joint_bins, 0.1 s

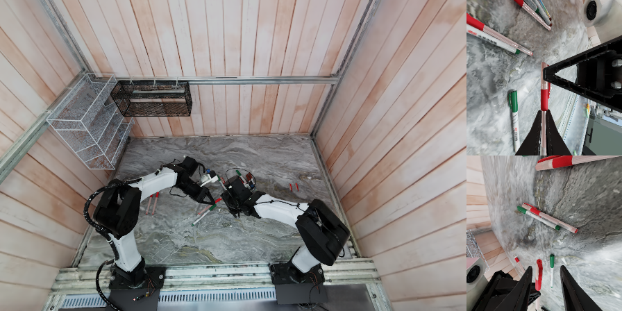R joints 44 89 48 -8 2 93, 289 -35 77, 48 42 -77, -59 -49 -64, 42. L joints -27 109 73 -46 48 9, 269 28 83, -25 -70 -67, -54 -48 70, 8. Camera -122 -56 889, 63 -2 -78, -3 -100 0

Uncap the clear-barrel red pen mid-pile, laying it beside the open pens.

128 128 128 127 127 127 113 128 129 128 127 128 128 0
